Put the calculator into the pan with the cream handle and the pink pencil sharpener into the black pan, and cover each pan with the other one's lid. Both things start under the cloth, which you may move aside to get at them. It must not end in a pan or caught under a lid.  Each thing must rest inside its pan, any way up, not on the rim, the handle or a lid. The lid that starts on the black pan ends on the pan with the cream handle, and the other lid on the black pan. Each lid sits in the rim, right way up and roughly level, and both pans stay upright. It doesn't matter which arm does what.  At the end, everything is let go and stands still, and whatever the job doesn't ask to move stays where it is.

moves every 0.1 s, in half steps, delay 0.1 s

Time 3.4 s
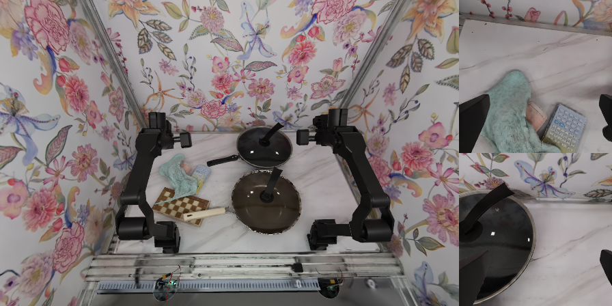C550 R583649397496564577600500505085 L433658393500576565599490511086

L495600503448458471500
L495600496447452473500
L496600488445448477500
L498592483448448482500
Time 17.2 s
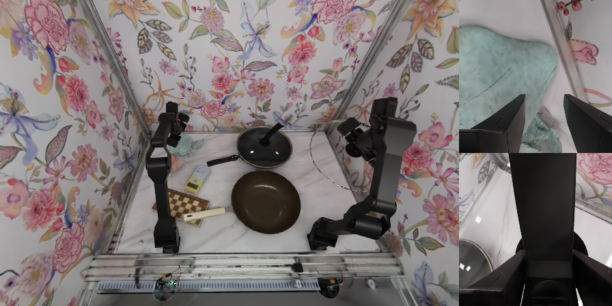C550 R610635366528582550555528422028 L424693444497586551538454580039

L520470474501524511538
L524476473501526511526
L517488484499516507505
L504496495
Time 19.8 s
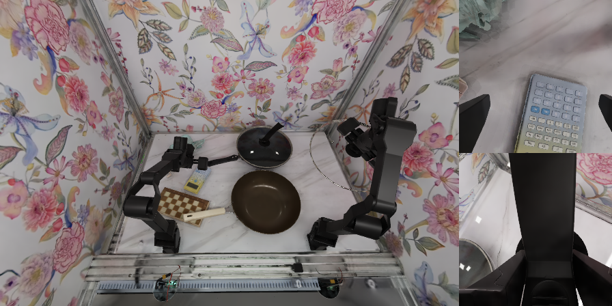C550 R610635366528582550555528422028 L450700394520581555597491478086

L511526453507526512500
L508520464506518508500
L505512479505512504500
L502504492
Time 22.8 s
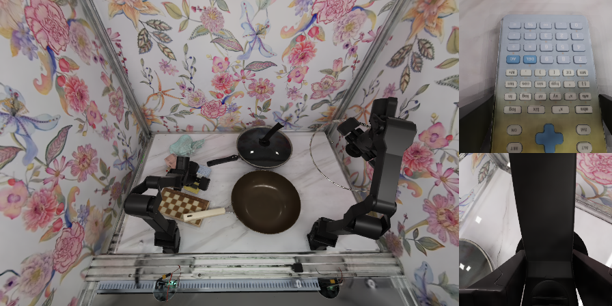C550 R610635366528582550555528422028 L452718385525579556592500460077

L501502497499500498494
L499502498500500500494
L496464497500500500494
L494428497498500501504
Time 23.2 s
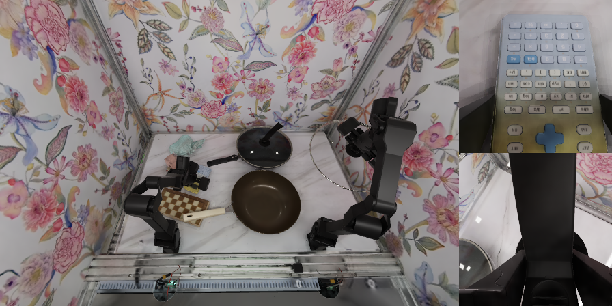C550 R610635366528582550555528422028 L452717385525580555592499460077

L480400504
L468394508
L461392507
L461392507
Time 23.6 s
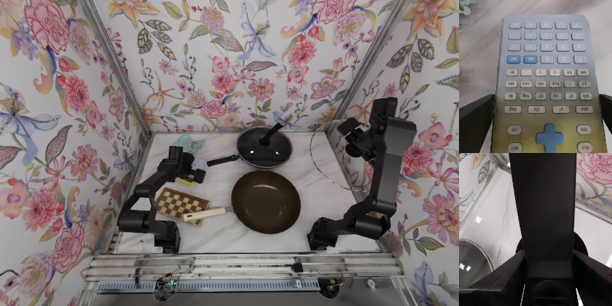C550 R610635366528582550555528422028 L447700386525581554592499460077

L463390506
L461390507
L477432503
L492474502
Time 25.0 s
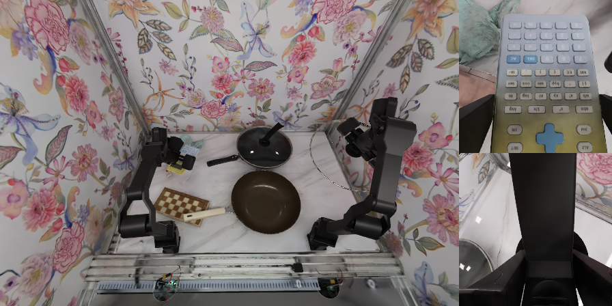C550 R610635366528582550555528422028 L440678387525580554591499460077

L553504510500516500500
L581508512500526500500
L606510507500532500500
L629512500500538500500
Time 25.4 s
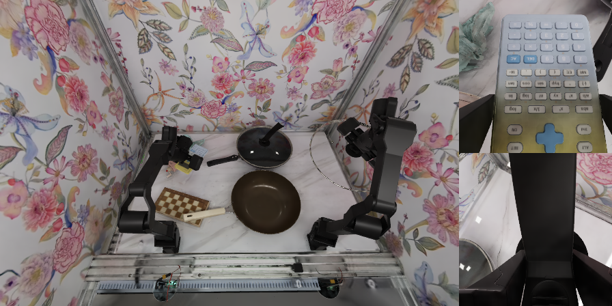C550 R610635366528582550555528422028 L452679389532580551585499448077

L646512489500542500500
L660516472500546500500
L664518456500548500500
L666520437500548500500
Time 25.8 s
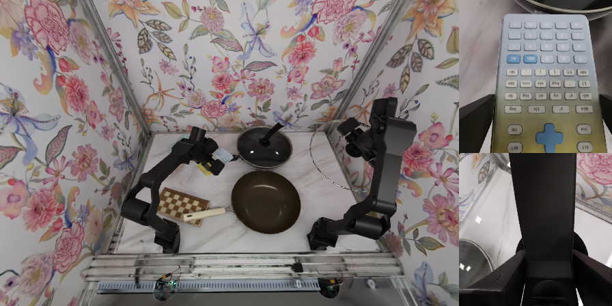C550 R610635366528582550555528422028 L482682385546580539565499424077

L665520422500548500500
L654522407500546500500
L638522397500544500500
L619522396500540500500
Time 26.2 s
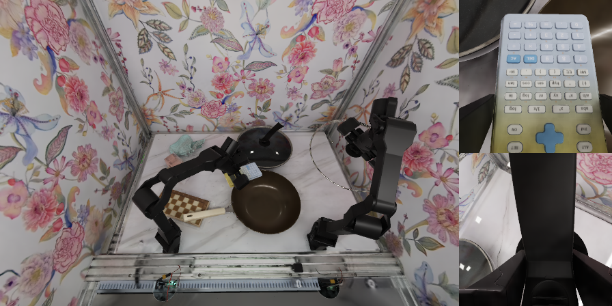C550 R610635366528582550555528422028 L513687369556580521537499407077

L600518402500536500500
L579514413500528500500
L554512431500522500500
L530508459500512500500
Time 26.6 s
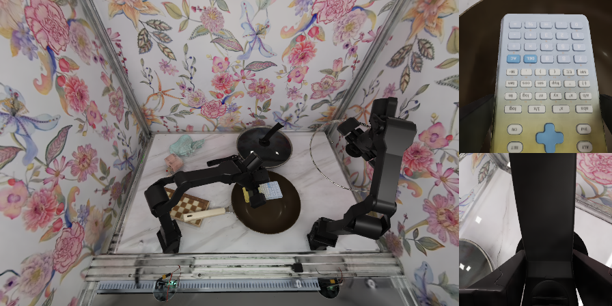C550 R610635366528582550555528422028 L532690350559580508514499401077

L512504485
hold
hold
hold
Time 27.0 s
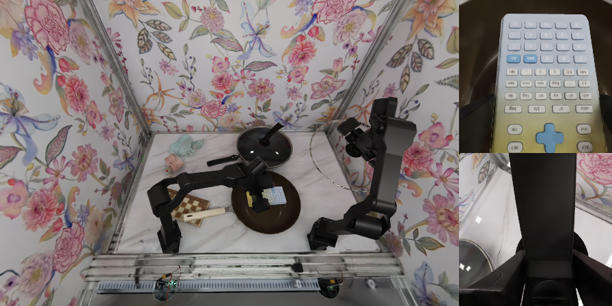C550 R610635366528582550555528422028 L535691346559580506511499401077

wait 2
L503514501
L506548503
L506586503
L502606504
L497598499
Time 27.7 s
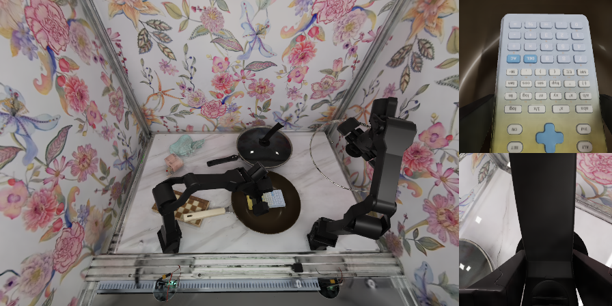C550 R610635366528582550555528422028 L535703347559580506511499401077

L496566497
L496530497
L497506499
hold
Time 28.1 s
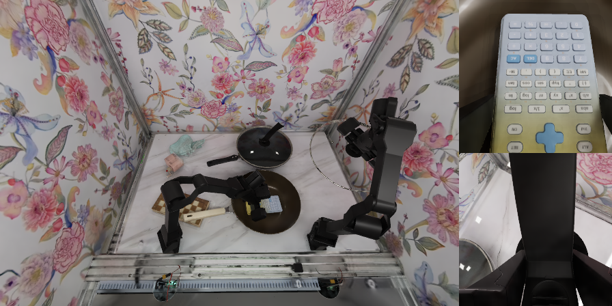C550 R610635366528582550555528422028 L535714347559580506511499401077

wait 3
L500506500
L500508500
L500508500
L500510500
L500508500
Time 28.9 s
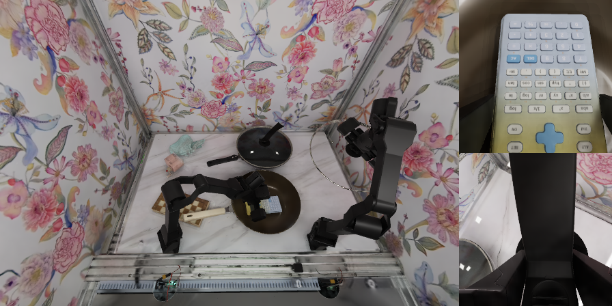C550 R610635366528582550555528422028 L535715347559580506511499401077

L500508500
L500508500
L500510500
L500510500
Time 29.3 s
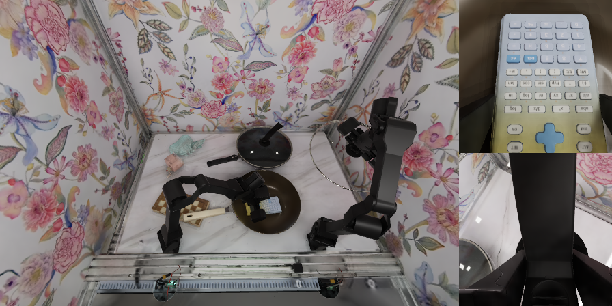C550 R610635366528582550555528422028 L535716347560580506511499401077

L500500500
L500500500
hold
hold
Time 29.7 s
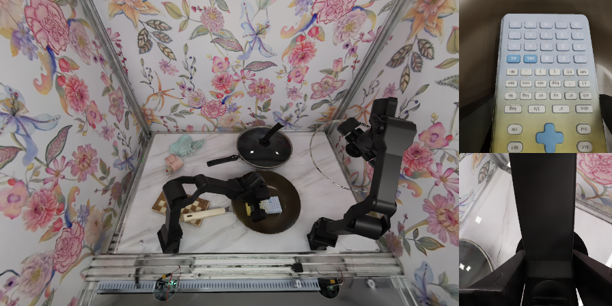C550 R610635366528582550555528422028 L535716347560580506511499401077

L500502500502500499514
L500502500502500499509
L498502501500500500506
hold
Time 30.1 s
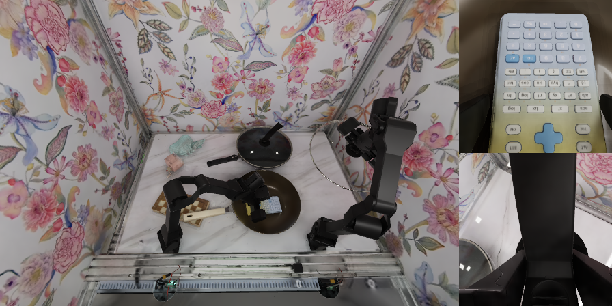C550 R610635366528582550555528422028 L535716347560580506511500401087

hold
hold
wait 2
L503464510501498497500
L507430517501496497500
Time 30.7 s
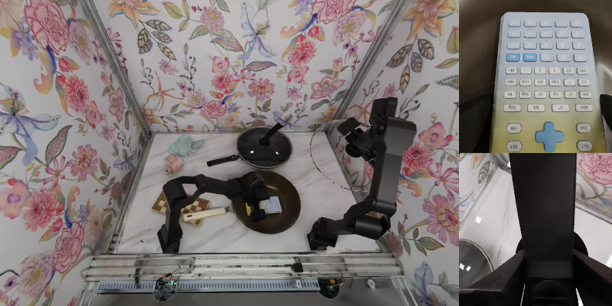C550 R610635366528582550555528422028 L535716347560580506511499401086

L514414544503490494500
L521418566503486489500
L524422575503484489500
L524422575503484489500
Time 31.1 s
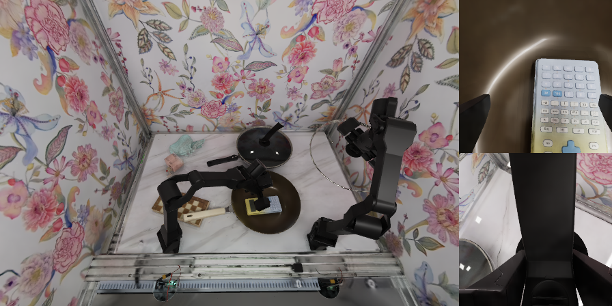C550 R610635366528582550555528422028 L538700357563576512518501402086

L524422571503484489500
L524420575505482488500
L525422573505484488500
L525422573505484488500
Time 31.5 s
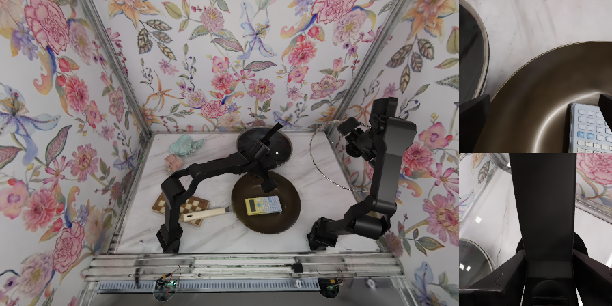C550 R610635366528582550555528422028 L544685372567571522529502404086

L514454544502490495500
L506484515
hold
hold
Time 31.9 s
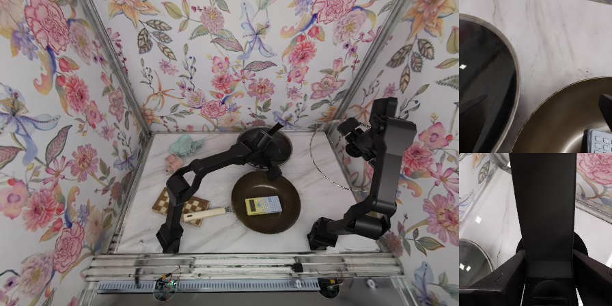C550 R610635366528582550555528422028 L547678379568569527535502406086

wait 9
L504500529502494495500
L511500603507478483500
L507504689513462473500
L491508731514454467500
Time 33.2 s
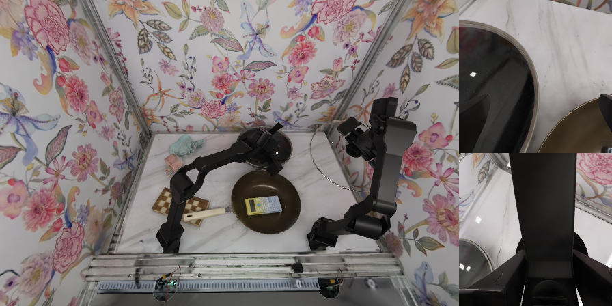C550 R610635366528582550555528422028 L548678392570562535543502410086

L469512715515458469500
L468510646511472478500
L484504560506488490500
L500500509
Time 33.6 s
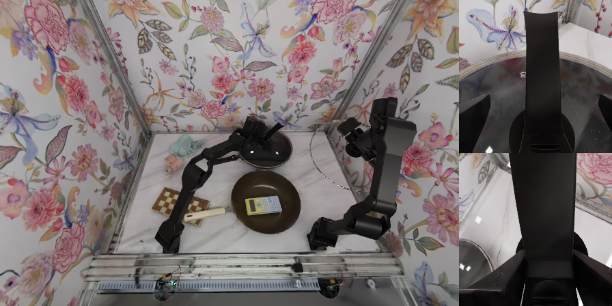C550 R610635366528582550555528422028 L543682429567547557565499424086

hold
hold
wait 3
L499510503500500500488
L499520503500500500488
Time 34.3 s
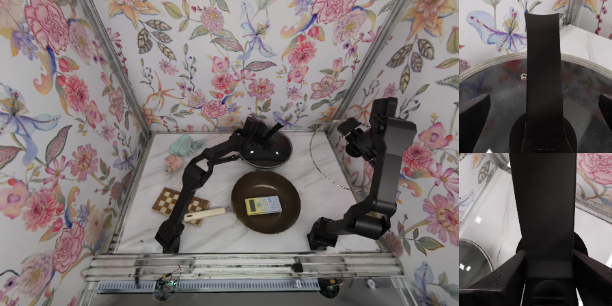C550 R610635366528582550555528422028 L544682429568546558565499424081

L501524502500502500485
L501528502500502500491
L501526502500502500483
L501528502500502500494
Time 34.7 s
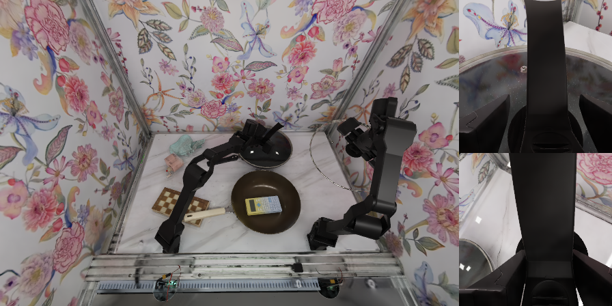C550 R610635366528582550555528422028 L544686429568546557564499424055

L503516501500500500460
L500508500500500500460
L500502500500500500463
L498504501500500500473
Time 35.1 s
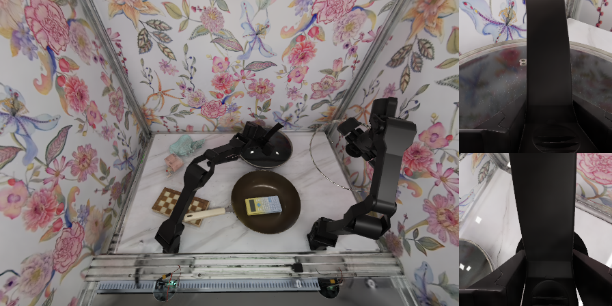C550 R610635366528582550555528422028 L544689429569545557564499423027

L500500500500500500473
L500500500500500500473
L501468493
L501436486
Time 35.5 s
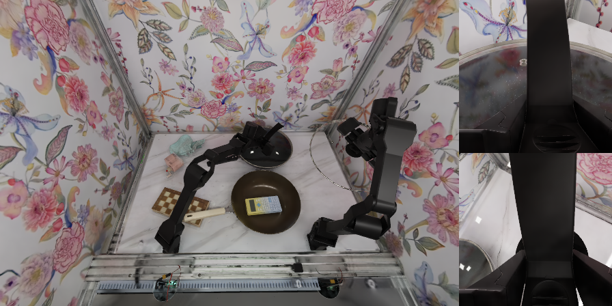C550 R610635366528582550555528422028 L544689429568546557564499423027

L511428456500506500490
L520420431503512496490
L517444450504510495490
L507472483
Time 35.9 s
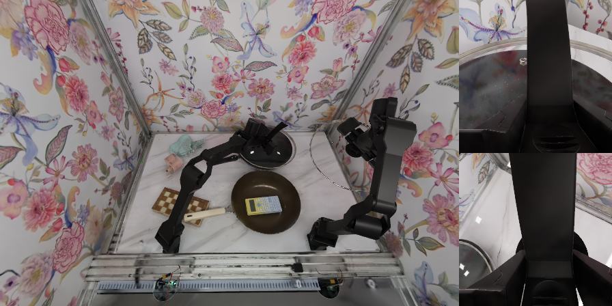C550 R610635366528582550555528422028 L546680420570548553561499420027

L497486504
L497484506
L501484502
L504486498
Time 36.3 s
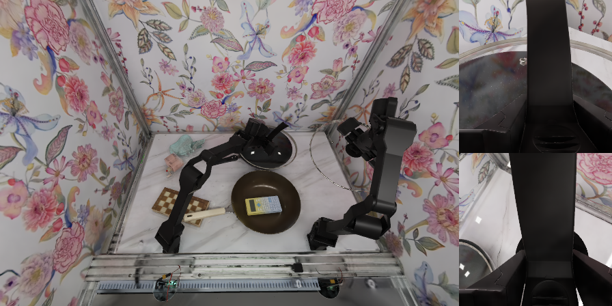C550 R610635366528582550555528422028 L546679420570548553561499420027

L500490500
L500496500
hold
hold
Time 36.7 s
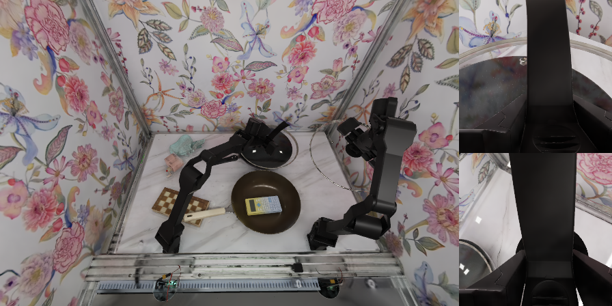C550 R610635366528582550555528422028 L546678419571547553560499420027

hold
L502498495
L506500477500504500490
L509498452500508500490
L513500425500514500490
L513500405500516500490
L508506387500518500490
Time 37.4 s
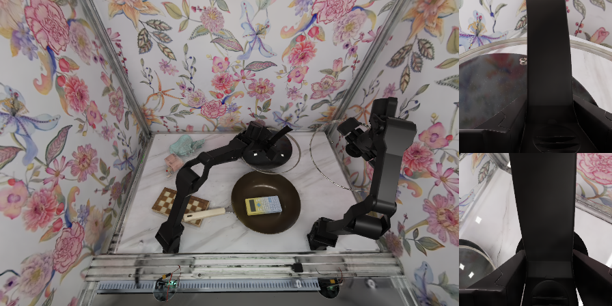C550 R610635366528582550555528422028 L548677409574547548555499417027

L502508375500520500490
L493514368500522500490
L485518365500522500490
L475522368500522500490
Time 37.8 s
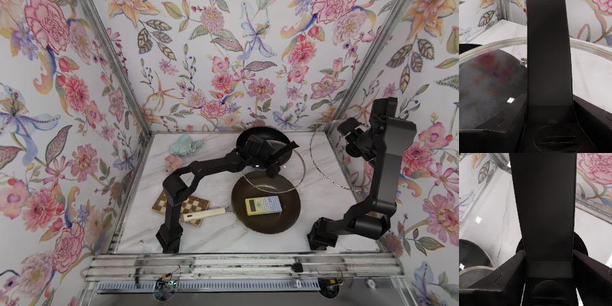C550 R610635366528582550555528422028 L548677383581546537543499410027

L470526375500522500490
L469526385502520499490
L465528401500518500490
L468526418500514500490
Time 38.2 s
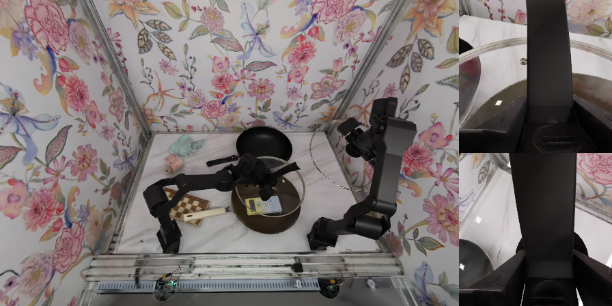C550 R610635366528582550555528422028 L542681359586545526529499404027

L474520442500510500490
L486516465500506500490
L493506488
L498502496
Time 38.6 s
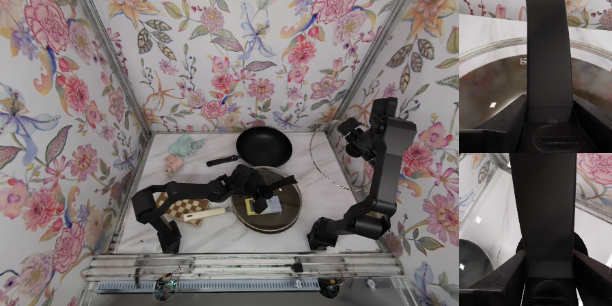C550 R610635366528582550555528422028 L537683348587545520523499403027

hold
L499504498
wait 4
L503506501
L504508500
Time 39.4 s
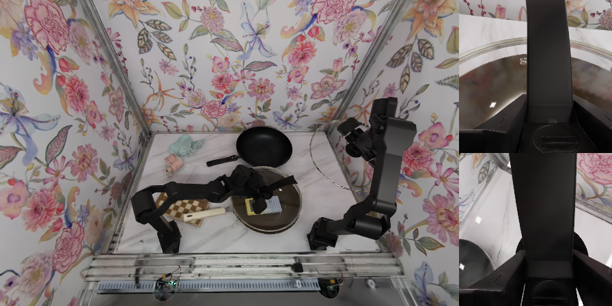C550 R610635366528582550555528422028 L537683348587544520523499403027

L503510501
L502510499
L502506499
L502506499
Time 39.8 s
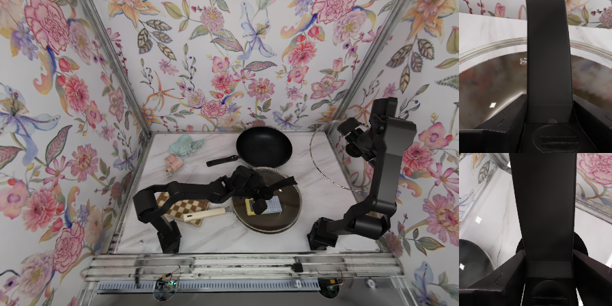C550 R610635366528582550555528422028 L537685348587545520523499403027

L501506502
L502510499
L502510499
L501506502
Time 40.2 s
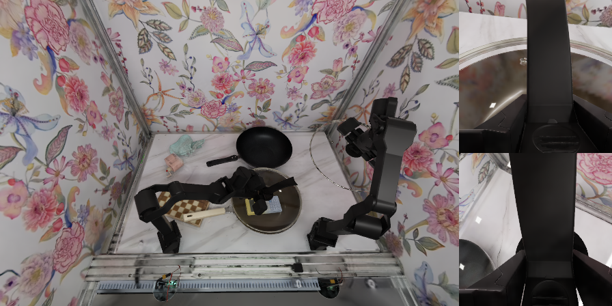C550 R610635366528582550555528422028 L538686348587545520523499403027

L498506501
L500506500
L500512500
L501510502
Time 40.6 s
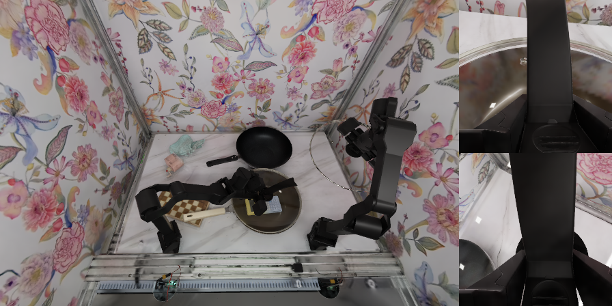C550 R610635366528582550555528422028 L538688348587545520523499403027

L500506500
L500506500
L502508499
L502510499
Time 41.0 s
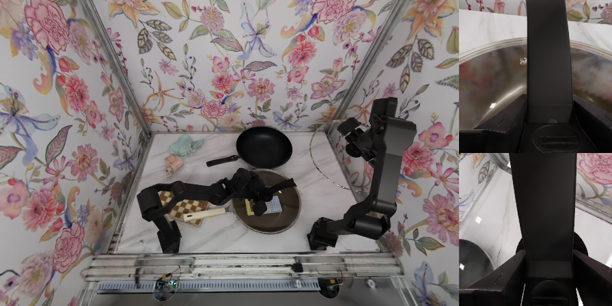C550 R610635366528582550555528422028 L538689348587544520523499403027

L501510497
L498510501
L500508500
L500510500
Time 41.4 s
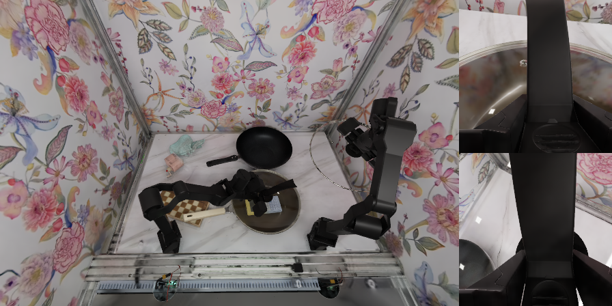C550 R610635366528582550555528422028 L538690348588544520523499403027

L500512500
L499516498
L499512498
L497516499
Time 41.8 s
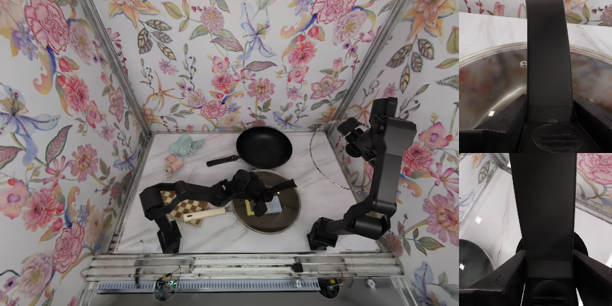C550 R610635366528582550555528422028 L539690348588542520523499403027

L497520499
L497522499
L500500500500500500490
hold
